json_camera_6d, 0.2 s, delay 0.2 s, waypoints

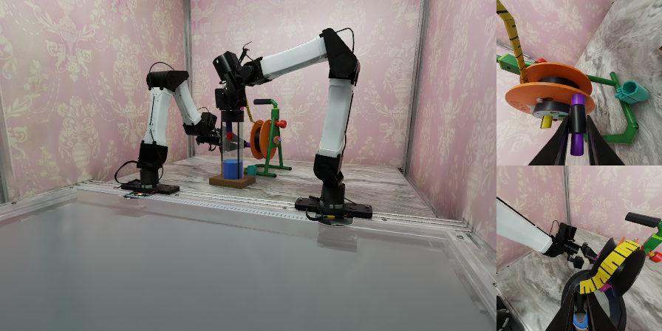R -73 -211 1033, -19 15 97, 97 -8 21, 15. L -25 -91 1245, 97 21 -10, -23 92 -31, 23. Camera 273, 0 -98 -19
{"right": {"position": [-0.073, -0.211, 1.033], "rotation": [-0.111, -0.985, 0.129, 0.975, -0.083, 0.207], "gripper": 0.015}, "left": {"position": [-0.025, -0.091, 1.245], "rotation": [-0.025, -0.320, -0.947, -0.230, 0.924, -0.307], "gripper": 0.023}}

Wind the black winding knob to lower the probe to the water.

{"right": {"position": [-0.071, -0.217, 1.031], "rotation": [-0.078, -0.991, 0.111, 0.972, -0.051, 0.231], "gripper": 0.000}, "left": {"position": [-0.029, -0.122, 1.241], "rotation": [-0.034, -0.274, -0.961, -0.217, 0.941, -0.261], "gripper": 0.018}}
